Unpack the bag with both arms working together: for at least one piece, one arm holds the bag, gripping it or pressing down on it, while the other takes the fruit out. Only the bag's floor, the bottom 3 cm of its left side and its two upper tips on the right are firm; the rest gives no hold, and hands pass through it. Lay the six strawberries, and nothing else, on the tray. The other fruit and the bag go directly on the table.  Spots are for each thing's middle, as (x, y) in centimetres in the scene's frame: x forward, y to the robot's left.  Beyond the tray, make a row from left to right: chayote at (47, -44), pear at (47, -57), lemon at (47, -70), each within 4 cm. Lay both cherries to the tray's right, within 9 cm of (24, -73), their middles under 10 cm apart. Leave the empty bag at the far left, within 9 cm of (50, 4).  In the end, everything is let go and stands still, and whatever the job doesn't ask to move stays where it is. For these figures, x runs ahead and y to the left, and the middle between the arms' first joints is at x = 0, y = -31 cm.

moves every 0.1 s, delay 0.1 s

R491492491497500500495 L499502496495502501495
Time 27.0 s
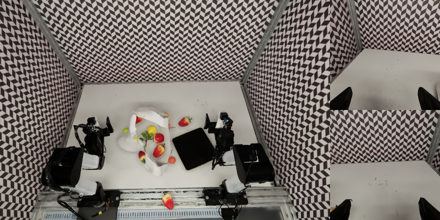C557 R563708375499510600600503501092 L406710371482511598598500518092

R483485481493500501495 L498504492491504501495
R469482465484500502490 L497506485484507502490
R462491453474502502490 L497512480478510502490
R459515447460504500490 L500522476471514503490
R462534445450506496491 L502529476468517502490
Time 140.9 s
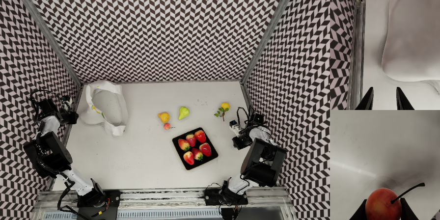C557 R596737344500599513592495539041 L368717381501579561600500498032

hold
hold
hold
hold
R500506500
R500512500
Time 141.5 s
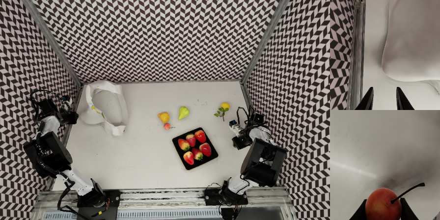C557 R595737344499599514592495540041 L368717381501579561600500498032

R500514500
R501511501
R502505503502500500516
R502503503502500499516
R502502503502500499515
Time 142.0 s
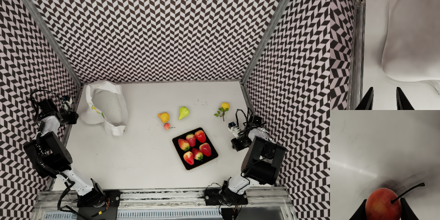C557 R595741343498599513592496540055 L368717381501579561600500498032

R502501502
R502500502
hold
R501492501501501500500
R502483501502501499500
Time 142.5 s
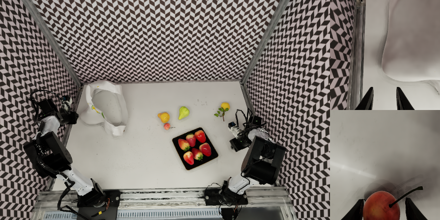C557 R595741344499599514592495540056 L368717381501579561600500498032

R501467500
R501451499503501499500
R496449502502499499500
R487458501500498501500
R464472507497494504500
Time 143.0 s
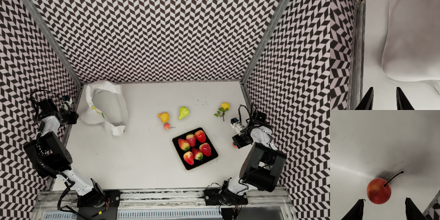C557 R595728345500598518591492540056 L368717381501579561600500498032

R444479514496490505500
R429481525499488505519
R426483530500489506519
R425487532500491506509
R425489533500492506500
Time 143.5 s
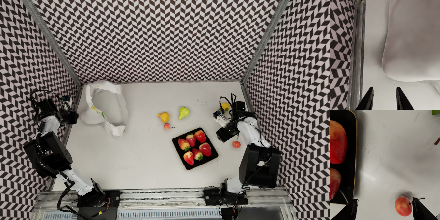C557 R571723353492599515581498558074 L368717381501579561600500498032

R424488533500492505500
R424487534501492504500
R424488534501493504500
R425489533501493504500
R425491533500493504500
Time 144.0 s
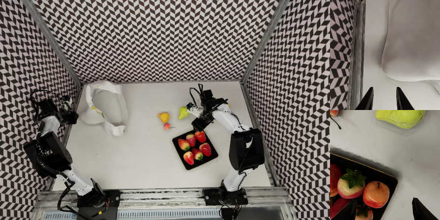C557 R539721368484598514569501572074 L368717381501579561600500498032

R425493534500493504500
R425494533501493504500
R426495532501493504500
R437496525500494503500
R448496520500495503500
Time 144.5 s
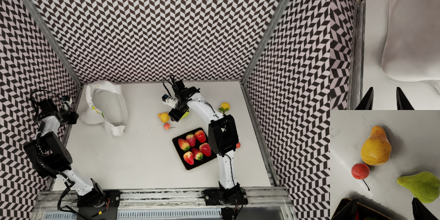C557 R505720385476596514556501583074 L368717381501579561600500498032

R472498507498498501500
R489498500
R498497495497502500500
R498496497
R497496499
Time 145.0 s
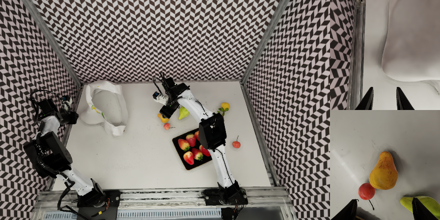C557 R498721387476596512554503584074 L368717381501579561600500498032

R497496500
R497497501
R497498500
R498500500
R499502499
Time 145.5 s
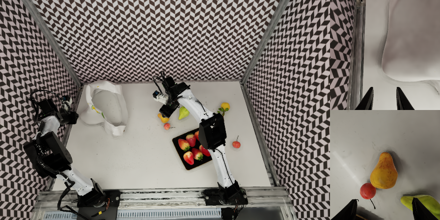C557 R498719387475596513556504583074 L368717381501579561600500498032

R499502499
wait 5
R498513501499502500500
R495526502499505500500
R492542503498506500500
R491552503498506500500
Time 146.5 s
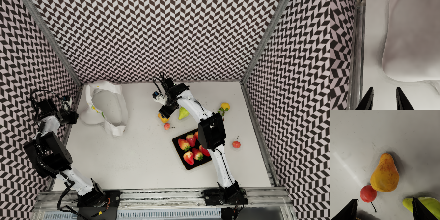C557 R497723387475596512557505582074 L368717381501579561600500498032

R492545506500505501500
R494533507502503501500
R495516509504502502500
R496508509504501502500
R497505506503501501500
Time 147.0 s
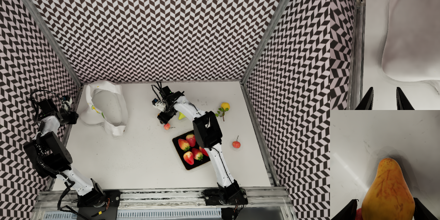C557 R495738387476596510560507579074 L368717381501579561600500498032

R499505503
R500505501
R501505500
R501505500
R501505500
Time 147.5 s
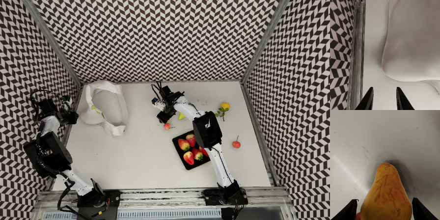C557 R494738388475596512561506579074 L368717381501579561600500498032

R502504500
R501503500
R501502500
hold
hold
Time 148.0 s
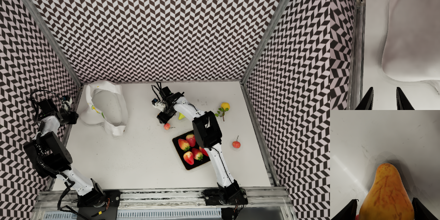C557 R494739387475596512561506579074 L368717381501579561600500498032

hold
hold
R501499500500500500460
R501499500500500500460
R500499500500500500460
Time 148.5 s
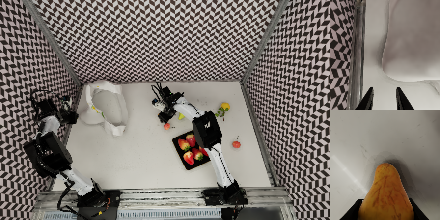C557 R494739388475596512561506579057 L368717381501579561600500498032

R500499500500500500460
R500499500500500500460
R500499500500500500460
R501490500501500501490
R501481501
R504463499
R506445499502500501490
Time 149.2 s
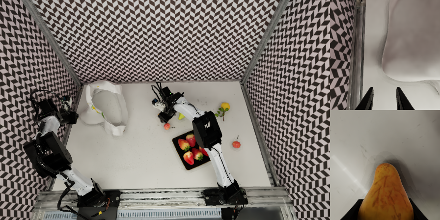C557 R495739387476597511561506579057 L368717381501579561600500498032

R512435501504500502490
R519431502505500503490
R539436501505499503490
R558444504505499503490
R575458504504500502490
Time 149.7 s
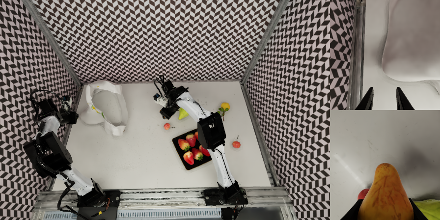C557 R503723387476596513562505578057 L368717381501579561600500498032

R582470502502500502490
R581485502500500502490
R577494502499499502490
R574494505500498502490
R572489507502497501490
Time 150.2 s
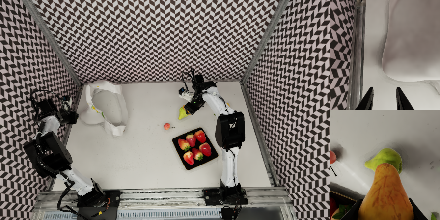C557 R538722391478597512568507573057 L368717381501579561600500498032

R558491508503496502490
R545495508504495502490
R524508506503495502490
R509521504502495502490
R500531502501495503490
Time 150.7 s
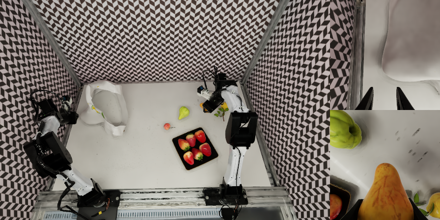C557 R557723394479597514569504572057 L368717381501579561600500498032

R498534502501496503490
R498526504502497503490
R498517507503497502490
R498509507504498502490
R498506505503498503490
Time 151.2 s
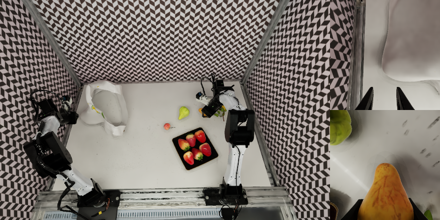C557 R557734393479597512568506573057 L368717381501579561600500498032

R499503502502498503490
R499500502501498503490
R498499502501498502490
R498500501501498502490
hold
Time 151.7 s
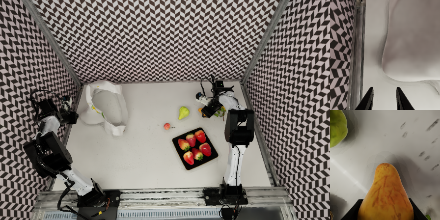C557 R557735394478597514567504574057 L368717381501579561600500498032

hold
hold
hold
hold
hold
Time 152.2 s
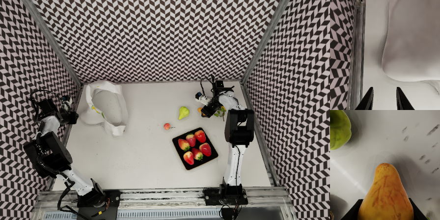C557 R556735394476596515566505575057 L368717381501579561600500498032

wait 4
R501506500
R500511500
R500513500
R500511501
R500505502501500500516
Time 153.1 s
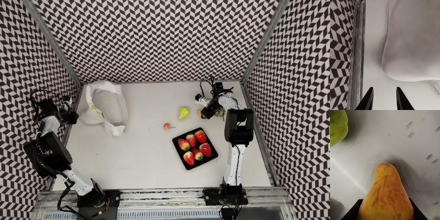C557 R556739393476596513566506575057 L368717381501579561600500498032

R500501503501500500516
R500501503501500500515
hold
hold
hold
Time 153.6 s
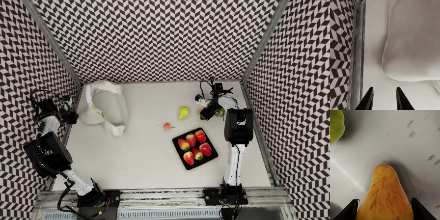C557 R556740393476596514566506575072 L368717381501579561600500498032

R501490502
R502482502502500500500
R504464501
R507448500
R502441497503501500500
R496441494504502500500
R473453484502505499500
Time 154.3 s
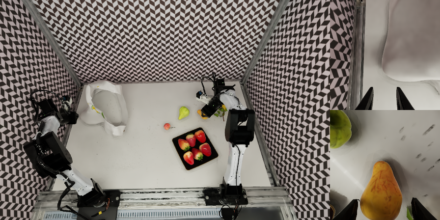C557 R557732394476596514566506575072 L368717381501579561600500498032

R454465480500508499500
R432479474498511497484
R423490469495514496484
R424490470496518495491
R429485473498520495500
